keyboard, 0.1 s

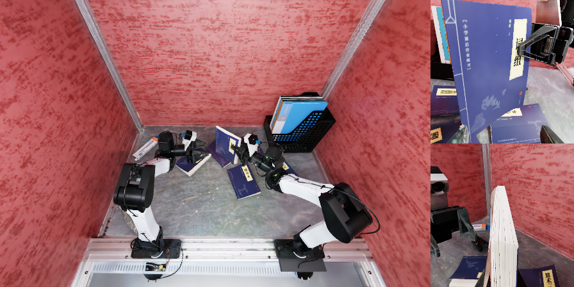R 94 617 490, -77 -1 64, 64 1 77, 15. L -39 657 496, 100 3 9, 9 -7 -99, 58. Camera 883, 1 78 63, 100 -1 0

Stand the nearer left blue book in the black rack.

R> d12 w5 e6 x15 L> a2 f3 s1 q2 j2
